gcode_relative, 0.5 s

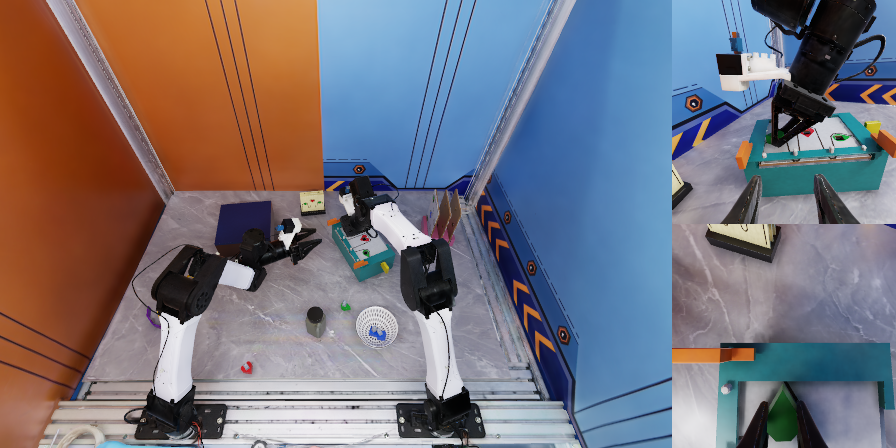R 527 -111 94, 45 23 -86, 45 -89 0, 19. L 456 5 134, 42 -91 2, -90 -42 -9, 37. Camera -134 -58 879, 65 0 -76, 0 -100 0

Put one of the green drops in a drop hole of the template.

T1 G91 G1 X-9.1 Y-5.4 Z17.3 A-0.4 B0.8 C0.0 S29.5
T2 G91 G1 X-39.8 Y19.8 Z-31.9 A12.5 B10.2 C4.1 S19.4
